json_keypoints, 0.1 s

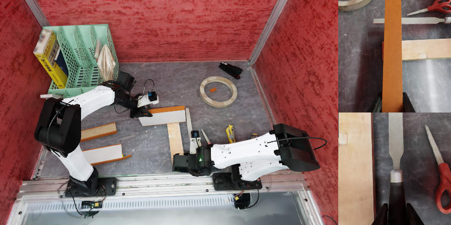R 109 -129 56, 52 -3 -85, 1 -100 4, 22. L 301 60 113, 0 -68 -73, -100 -2 1, 22. Camera -164 -1 848, 53 -3 -85, -4 -100 1
{"right": {"points": [46.4, -126.2, 158.5, 108.4, -108.5, 55.1, 108.9, -150.1, 56.7]}, "left": {"points": [300.8, 141.9, 201.1, 280.4, 60.0, 113.2, 322.3, 60.7, 112.9]}}

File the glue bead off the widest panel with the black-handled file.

{"right": {"points": [54.1, -110.2, 160.8, 114.0, -101.9, 56.7, 115.4, -121.8, 57.7]}, "left": {"points": [300.8, 141.9, 201.2, 291.6, 60.2, 113.2, 311.6, 60.5, 113.1]}}
